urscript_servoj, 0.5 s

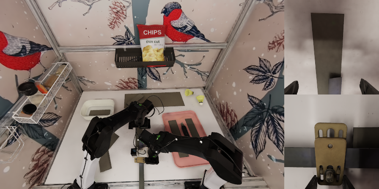R joints 58 97 57 -39 -13 -31, 143 -13 30, -11 27 -96, 99 -1 -11, 33. L joints -41 123 101 -64 -4 -41, 332 32 58, 10 2 -99, 1 -100 -2, 83. Camera -62 18 811, 68 -1 -73, -2 -100 -1
servoj([1.0131, 1.6953, 0.9900, -0.6850, -0.2291, -0.5341]) # right
rq_move(162) # right
servoj([-0.7142, 2.1504, 1.7637, -1.1167, -0.0679, -0.7136]) # left
rq_move(19) # left

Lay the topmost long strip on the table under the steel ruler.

servoj([1.0113, 1.7426, 0.9833, -0.6031, -0.2316, -0.5534]) # right
rq_move(203) # right
servoj([-0.7132, 2.1161, 1.7773, -1.1602, -0.0538, -0.7126]) # left
rq_move(16) # left
